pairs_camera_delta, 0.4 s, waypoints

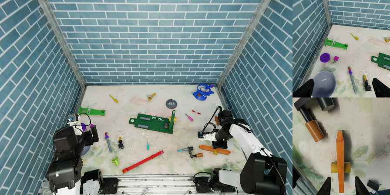R 392 270 837, -1 63 78, 22 -76 61, 38. L -287 146 664, -17 -32 93, 98 -16 13, 95. Camera 903, 1 -64 -77

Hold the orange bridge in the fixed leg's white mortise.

R: position x=+0 y=+6 z=+3 rotation rx=-0.9 ry=+0.2 rz=+0.0 grip=-1 | L: position x=+0 y=+0 z=+0
